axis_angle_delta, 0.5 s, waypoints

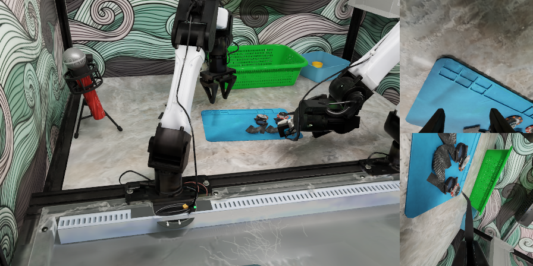R 170 -103 95, 94 -1 -35, 34 30 89, 8. L 372 99 64, -9 -5 -100, 46 -89 0, 52. Camera -662 364 557, 84 -17 -51, -18 -98 2

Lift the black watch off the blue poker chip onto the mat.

right position: 0.0 0.0 0.0; rotation: 0.46 -0.59 -0.67 0.2; gripper: 0.0
left position: 5.8 15.1 -0.3; rotation: -0.11 0.13 0.99 38.6; gripper: 5.2
